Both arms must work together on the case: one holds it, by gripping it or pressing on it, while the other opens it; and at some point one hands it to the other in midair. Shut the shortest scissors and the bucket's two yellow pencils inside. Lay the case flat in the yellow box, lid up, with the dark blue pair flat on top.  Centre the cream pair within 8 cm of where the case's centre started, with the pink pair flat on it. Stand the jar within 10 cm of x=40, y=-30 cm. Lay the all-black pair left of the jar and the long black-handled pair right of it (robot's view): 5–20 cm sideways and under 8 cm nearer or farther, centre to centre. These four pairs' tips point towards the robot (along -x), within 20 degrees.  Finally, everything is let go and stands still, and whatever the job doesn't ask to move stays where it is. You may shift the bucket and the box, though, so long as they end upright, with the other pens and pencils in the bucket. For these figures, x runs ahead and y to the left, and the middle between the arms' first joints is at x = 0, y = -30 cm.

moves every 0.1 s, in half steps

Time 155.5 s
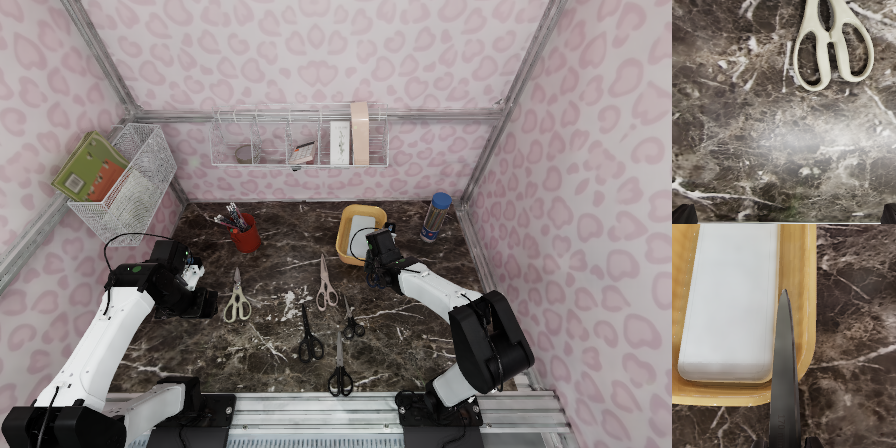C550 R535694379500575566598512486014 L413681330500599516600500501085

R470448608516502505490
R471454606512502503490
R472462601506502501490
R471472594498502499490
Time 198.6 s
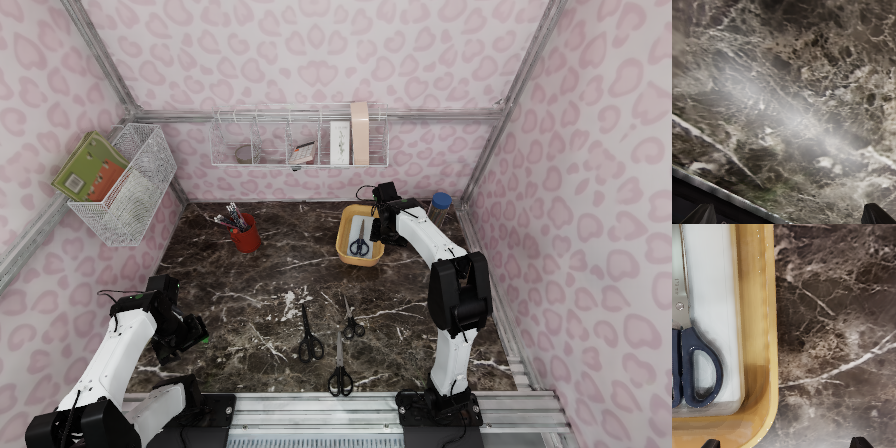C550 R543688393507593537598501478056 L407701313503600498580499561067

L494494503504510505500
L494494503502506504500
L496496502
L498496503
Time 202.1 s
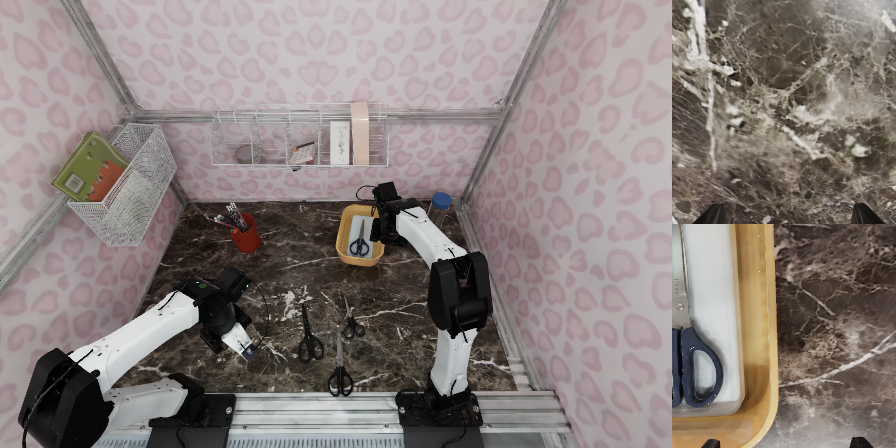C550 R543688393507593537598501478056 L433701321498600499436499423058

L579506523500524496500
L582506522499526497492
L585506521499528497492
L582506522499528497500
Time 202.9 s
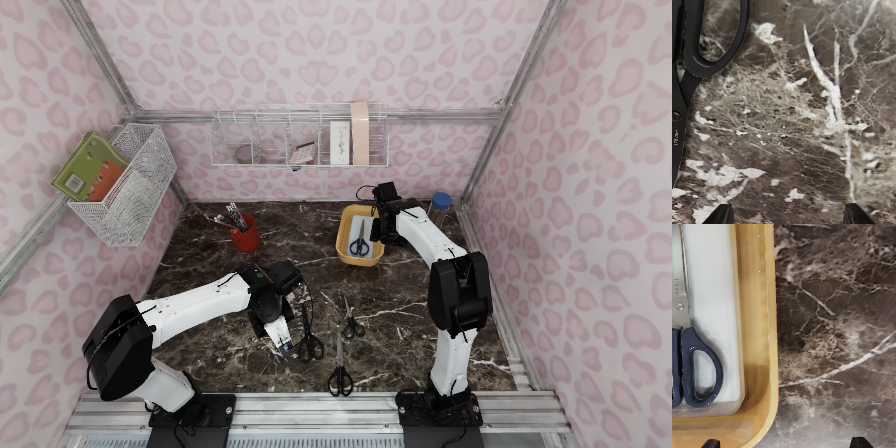C550 R543688393507593537598501478056 L462701329500600502414500450048

L568510514496532500492
L561510510496530500500
L550510506495528501500
L531512499495520501500
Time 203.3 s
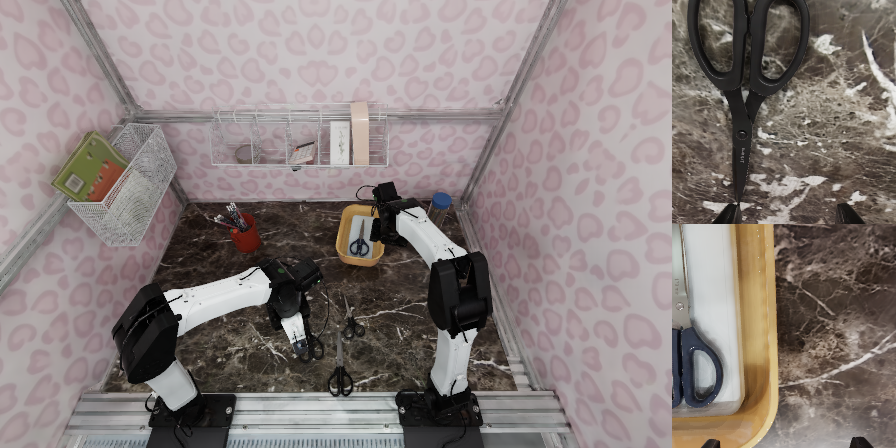C550 R543688393507593537598501478056 L472701332501600502407502462043

L523512497494516503500
L516514496494514503500
L520512498494514503500
L516514496494514503500
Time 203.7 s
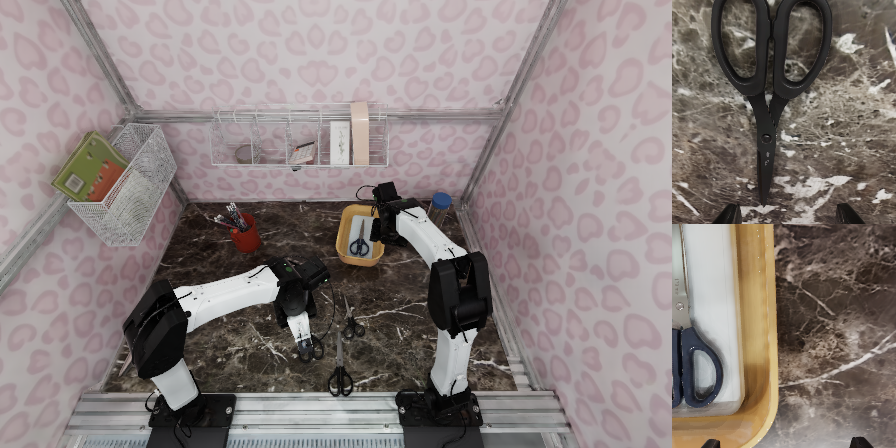C550 R543688393507593537598501478056 L476701333501600503406502467043

L515514495494512503500
L513514494493512505500
L513514494493512505500
L510514494493512505500
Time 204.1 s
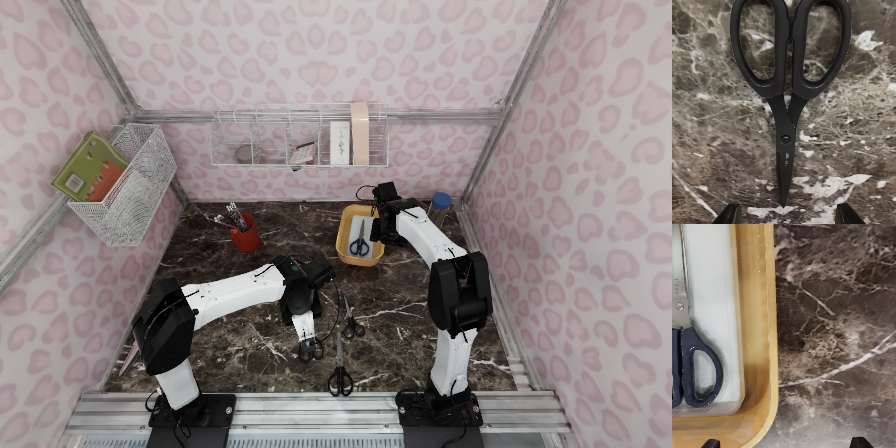C550 R543688393507593537598501478056 L479701334502600503404503472043

L502514492493508505500
L497514489493506505500
L494514487493504505500
L495514488493504505500
L494514490493504505500
L494514490493504505500
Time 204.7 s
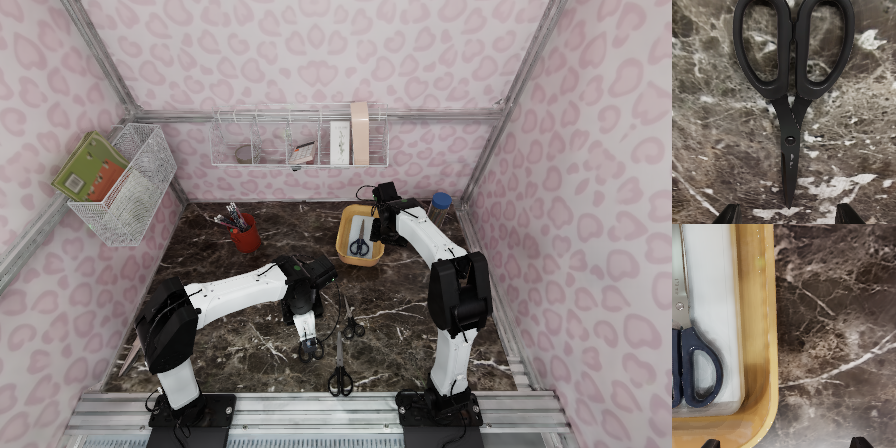C550 R543688393507593537598501478056 L480702334501600502404502474043

L494512490494504503500
L498508492
L500504493
L499504495
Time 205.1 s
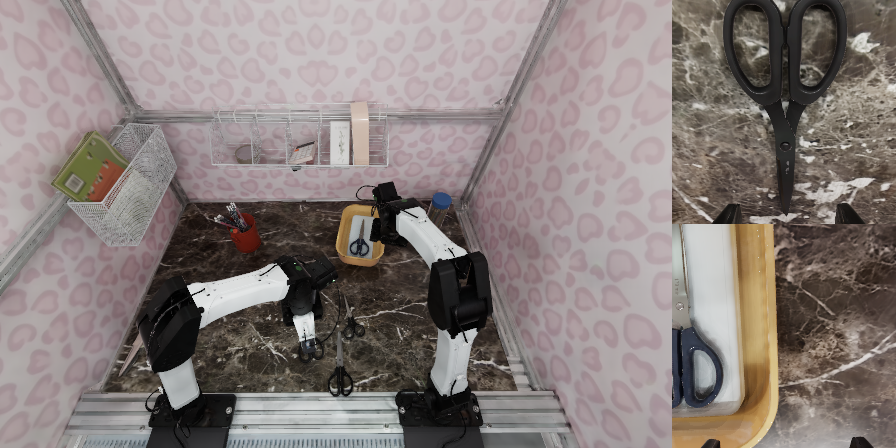C550 R543688393507593537598501478056 L480702334500600501403500475043

L499504495
L499504495
L498504496
L497504498
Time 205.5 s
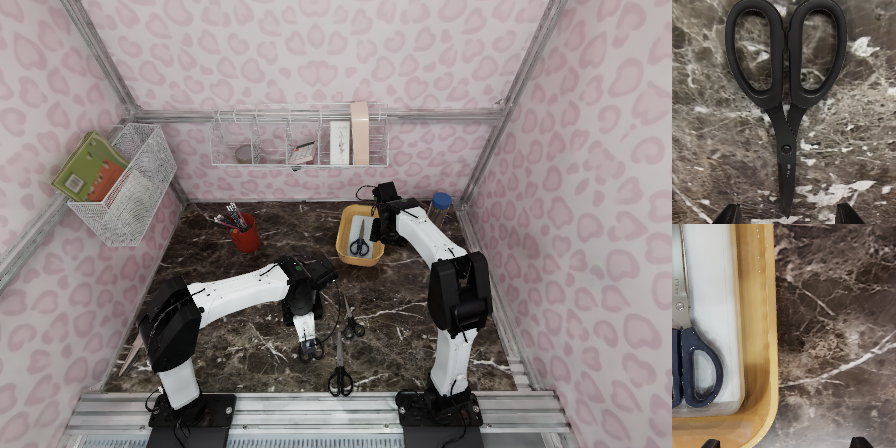C550 R543688393507593537598501478056 L480703333500600500403500475043

L497504498
L497504498
hold
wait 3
L501520505
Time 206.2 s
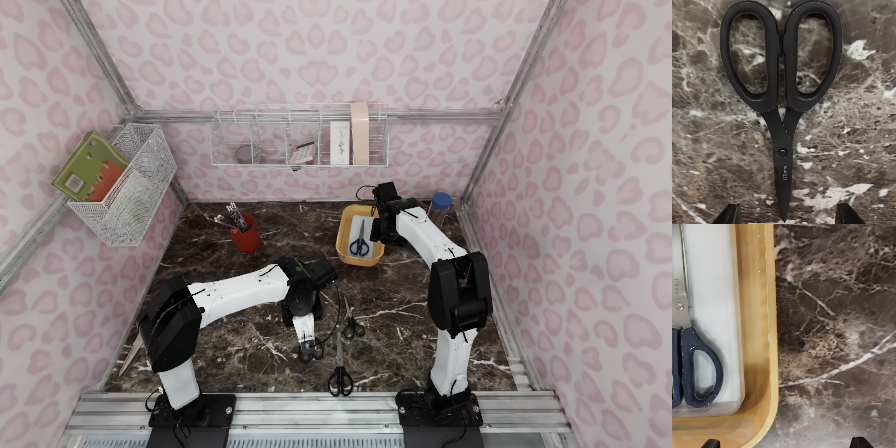C550 R543688393507593537598501478056 L479703333500600500403500475043

L502538508
L505558512
L507560516
L512548519
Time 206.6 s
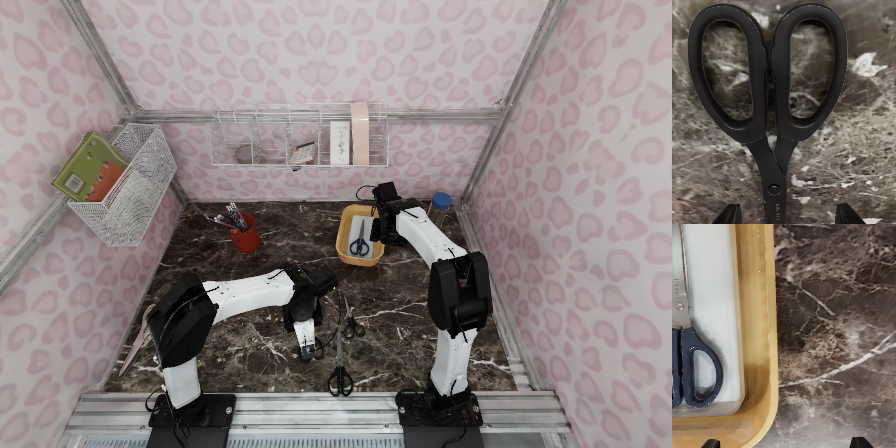C550 R543688393507593537598501478056 L479712332497600498403497476043

L512536519506500494500
L512528519506500494500
L508526514505500496500
L506522513
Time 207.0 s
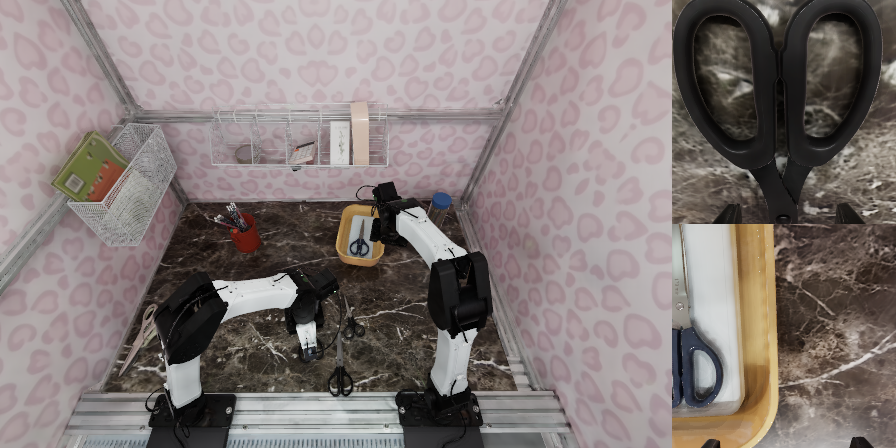C550 R543688393507593537598501478056 L480717333498600499403498476043

L505514512
L505512512
L503514511
L501518510
